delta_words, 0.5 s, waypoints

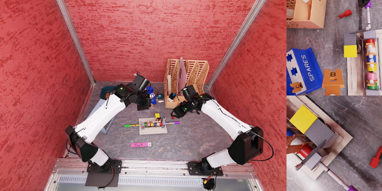R 222 695 426, -38 90 23, 70 12 70, 47. L 50 574 411, 52 79 34, 6 36 -93, 15. Camera 872, 2 77 63, 100 -2 0

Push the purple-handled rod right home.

R right 27 down 20 near 18 tipaway 18 ccw 12 tipright 16 close 1 L right 13 down 55 near 14 tipnear 20 ccw 4 tipleft 13 close 15
